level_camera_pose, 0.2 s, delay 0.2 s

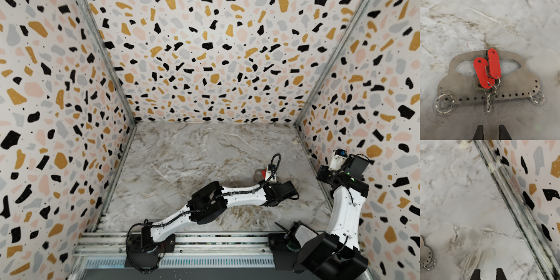R 527 671 387, 28 72 63, 92 0 -40, 13. L 313 801 402, 24 65 72, 97 -15 -19, 13. Camera 874, 2 76 64, 100 -3 0
R632668347528572563592500460013 L578700350524565572597485481013

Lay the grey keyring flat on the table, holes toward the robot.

done
